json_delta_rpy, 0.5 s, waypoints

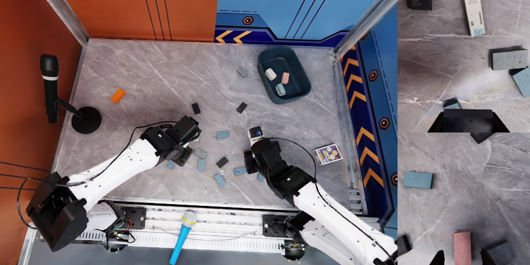R 247 -159 66, 54 18 -82, 32 -95 0, 38. L 232 96 72, 15 -10 -98, -53 -85 0, 43. Camera 67 18 818, 31 2 -95, 5 -100 0

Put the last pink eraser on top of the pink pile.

{"right": {"position": {"x": 3.7, "y": 3.1, "z": -14.0}, "rotation": {"roll": 0.1, "pitch": 0.1, "yaw": 0.0}, "grip": 0.40}, "left": {"position": {"x": 1.7, "y": -0.2, "z": -22.1}, "rotation": {"roll": 0.1, "pitch": 0.2, "yaw": -0.3}, "grip": 0.35}}
